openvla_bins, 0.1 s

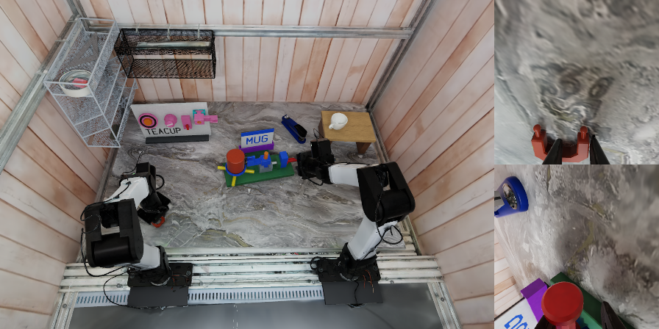R 202 -10 1093, -33 -13 93, 15 97 19, 39. L -312 190 977, -1 56 83, 56 -68 47, 23. Camera 950, 2 -54 -84

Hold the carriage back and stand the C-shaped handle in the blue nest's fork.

128 128 128 128 128 128 106 128 128 128 129 128 128 59
